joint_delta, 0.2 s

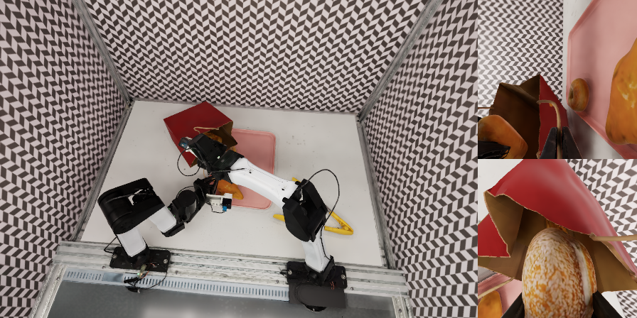R joints 56 115 98 -29 27 -28, 367 97 187, 72 25 -65, 69 -39 61, 51. L joints -47 101 14 79 -20 81, 295 71 106, 88 -45 -15, -18 -3 -98, 3. Camera -130 -41 975, 51 3 -86, 8 -100 1

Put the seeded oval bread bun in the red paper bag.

R488546529511483484480 L500500500500500500497
